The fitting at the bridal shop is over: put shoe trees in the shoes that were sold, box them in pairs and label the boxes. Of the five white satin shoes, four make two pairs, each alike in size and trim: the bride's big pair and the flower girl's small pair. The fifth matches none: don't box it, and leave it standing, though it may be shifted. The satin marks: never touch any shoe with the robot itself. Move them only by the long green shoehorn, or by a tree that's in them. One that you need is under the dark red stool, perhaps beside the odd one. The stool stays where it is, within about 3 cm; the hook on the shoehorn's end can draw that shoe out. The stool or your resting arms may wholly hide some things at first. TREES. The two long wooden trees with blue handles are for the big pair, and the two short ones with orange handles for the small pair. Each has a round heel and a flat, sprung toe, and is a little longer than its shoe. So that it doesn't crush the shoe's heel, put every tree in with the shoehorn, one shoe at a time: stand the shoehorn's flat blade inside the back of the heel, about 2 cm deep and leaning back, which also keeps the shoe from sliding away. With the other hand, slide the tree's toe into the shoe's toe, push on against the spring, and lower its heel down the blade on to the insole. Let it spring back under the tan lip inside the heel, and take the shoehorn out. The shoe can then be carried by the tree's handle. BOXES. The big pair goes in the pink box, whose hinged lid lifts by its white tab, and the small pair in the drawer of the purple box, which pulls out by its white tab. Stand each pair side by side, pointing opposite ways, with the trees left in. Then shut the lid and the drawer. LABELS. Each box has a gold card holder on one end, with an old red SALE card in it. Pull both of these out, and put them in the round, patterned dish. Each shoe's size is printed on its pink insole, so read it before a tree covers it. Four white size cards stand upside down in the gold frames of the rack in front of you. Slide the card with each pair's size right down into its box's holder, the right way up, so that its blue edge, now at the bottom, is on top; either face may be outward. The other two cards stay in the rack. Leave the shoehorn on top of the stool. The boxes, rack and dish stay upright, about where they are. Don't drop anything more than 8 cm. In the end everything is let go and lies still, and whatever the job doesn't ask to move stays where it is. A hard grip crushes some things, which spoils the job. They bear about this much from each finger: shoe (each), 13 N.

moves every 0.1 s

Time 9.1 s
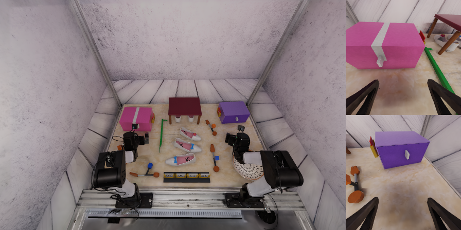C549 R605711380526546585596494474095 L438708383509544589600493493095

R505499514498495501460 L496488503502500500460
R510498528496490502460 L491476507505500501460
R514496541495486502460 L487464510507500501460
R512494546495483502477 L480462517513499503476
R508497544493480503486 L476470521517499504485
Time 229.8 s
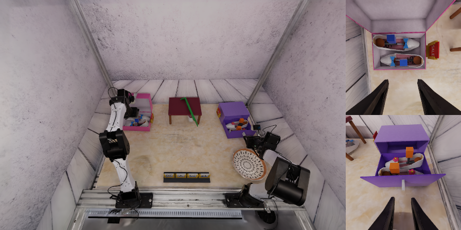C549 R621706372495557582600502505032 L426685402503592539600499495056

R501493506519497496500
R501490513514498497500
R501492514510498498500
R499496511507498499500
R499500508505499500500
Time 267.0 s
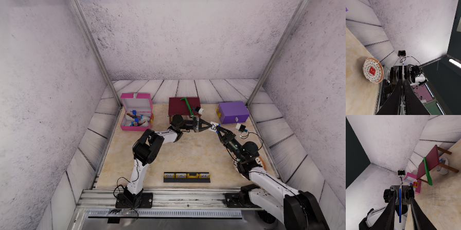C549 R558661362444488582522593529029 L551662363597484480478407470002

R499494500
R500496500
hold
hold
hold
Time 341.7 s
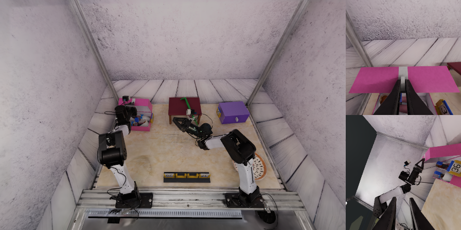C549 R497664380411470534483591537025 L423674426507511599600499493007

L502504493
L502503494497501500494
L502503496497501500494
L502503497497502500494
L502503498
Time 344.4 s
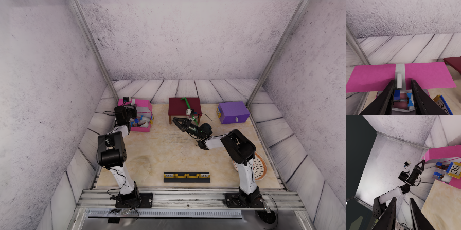C549 R497664380411470534483591537025 L425676424511516598599500489030

L497477516487497501500
L497472521481497502500
L500472521477498503500
L504493516472499503500
L504514512467499502500
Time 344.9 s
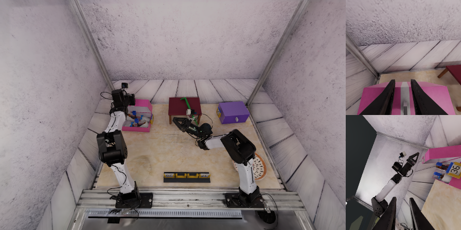C549 R497664380411470534483591537025 L423661434508534594600499492030

L504529506469499502500
L503532501473500502500
L502521499482500502500
L502505503490500502500
L502502500497501502500
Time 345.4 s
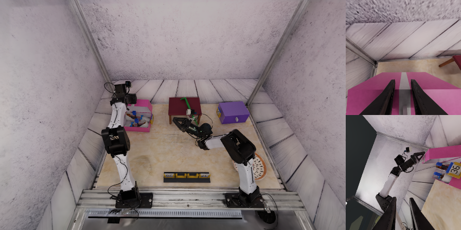C549 R497664380411470534483591537025 L423671437507558581600497493030

L503505498
L501511484501501502500
L499514470499501502500
L497521459495501502500
L498528455492501502500
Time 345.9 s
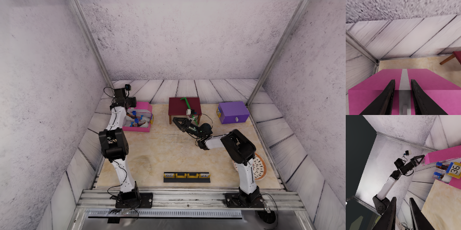C549 R497664380411470534483591537025 L423673430506555583600500493030

L500528466492502501500
L501534467490502501500
L500540466489502501500
L500541467488502500500
L500547467487501500500
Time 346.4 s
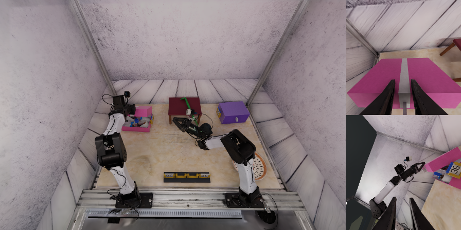C549 R497664380411470534483591537025 L423681418505560580600501493030

L500546470487501500500
L499530475492501500500
L496512483497501501500
L495499488
L496491493503500502500
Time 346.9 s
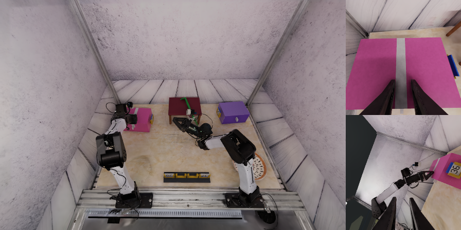C549 R497664380411470534483591537025 L423698409507571570600498492030

L496488494504500502500
L496491494503500501500
L496494493
L496496491501499501500
L496498490
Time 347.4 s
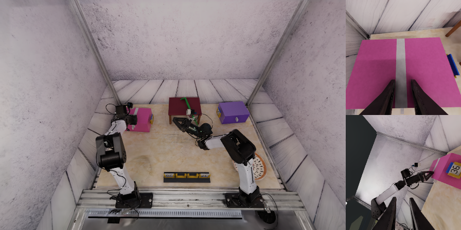C549 R497664380411470534483591537025 L423698409507569572600500491030

L496501489498499500500
L496504487497499500500
L496504487496499500500
L496503487496499500500
L496503487496499500500
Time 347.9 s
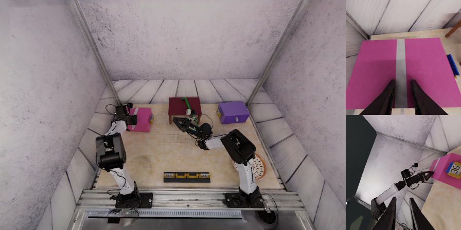C549 R497664380411470534483591537025 L423698409507568573600500491030

L496504487496499500500
L496504487496499500500
L496504487496499500500
L497503489496499500500
L498503492496500500500
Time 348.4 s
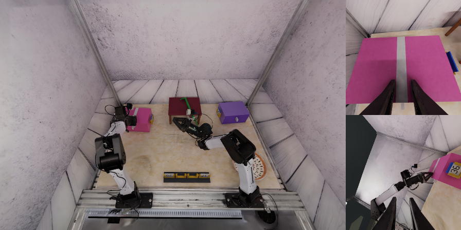C549 R497664380411470534483591537025 L423698407507569572600499491030

L499503495
L499503497
L499502497
L499502498
L499502498
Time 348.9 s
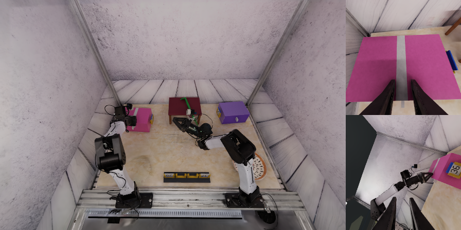C549 R497664380411470534483591537025 L423698406507570571600499491030

L499502498
L499502499
L500502499
L500495498
L500489496497499499500
